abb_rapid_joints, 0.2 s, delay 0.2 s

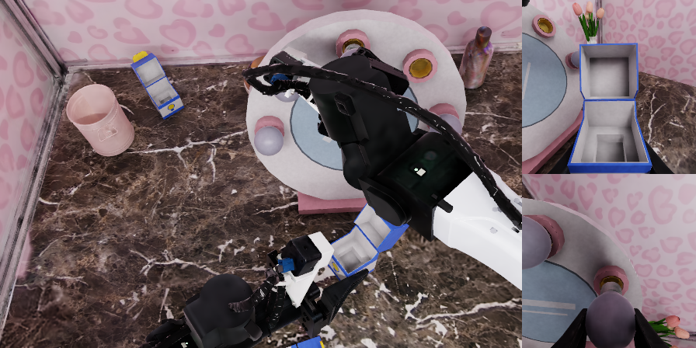R joints 44 104 96 -17 38 -46, 449 -12 301, 93 6 -37, 35 -46 82, 42. L joints -50 75 22 46 2 0, 240 -1 177, 59 -80 -15, -80 -60 3, 46. Camera 4 1 856, 47 15 -87, 7 -99 -13
T_ROB_R: MoveAbsJ [44.4,104.2,95.8,-17.1,38.5,-45.6], vmax, fine, tool0;
T_ROB_R: g_MoveTo 41.6;
T_ROB_L: MoveAbsJ [-50.4,74.8,21.9,45.6,2.1,-0.1], vmax, fine, tool0;
T_ROB_L: g_MoveTo 46.3;

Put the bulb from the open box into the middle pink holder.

T_ROB_R: MoveAbsJ [43.8,105.2,96.6,-16.7,38.0,-45.9], vmax, fine, tool0;
T_ROB_R: g_MoveTo 35.7;
T_ROB_L: MoveAbsJ [-43.2,68.6,19.0,41.3,5.5,0.6], vmax, fine, tool0;
T_ROB_L: g_MoveTo 44.5;
